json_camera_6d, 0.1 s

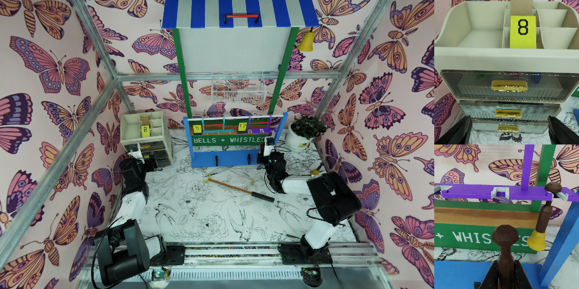R 240 10 932, -7 -66 75, 100 -8 1, 12. L -348 51 848, -19 -55 81, 98 -16 11, 75. Camera 903, -1 -63 -78
{"right": {"position": [0.240, 0.010, 0.932], "rotation": [-0.053, -0.745, -0.665, 0.996, -0.083, 0.014], "gripper": 0.012}, "left": {"position": [-0.348, 0.051, 0.848], "rotation": [-0.071, -0.816, -0.573, 0.980, -0.164, 0.113], "gripper": 0.075}}

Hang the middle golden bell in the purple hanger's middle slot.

{"right": {"position": [0.235, -0.024, 0.925], "rotation": [-0.009, -0.639, -0.769, 0.999, -0.041, 0.022], "gripper": 0.005}, "left": {"position": [-0.350, 0.034, 0.852], "rotation": [-0.044, -0.807, -0.589, 0.987, -0.125, 0.097], "gripper": 0.076}}
